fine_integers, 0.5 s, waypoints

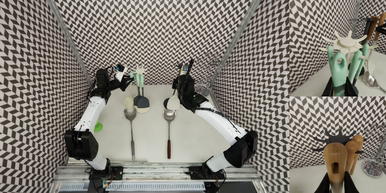R 457 -156 370, 97 -13 -19, -14 -99 -3, 19. L 456 148 364, 62 -76 -18, -78 -63 -1, 18. Camera -111 57 883, 63 1 -78, 0 -100 -2
45670,-15634,36978,23666,-1879,19557,1950,45612,14844,36381,18599,-9027,15638,1782

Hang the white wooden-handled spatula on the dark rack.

46004,-15365,36786,23630,-1658,19507,0,45664,14885,36393,18627,-9001,15664,0
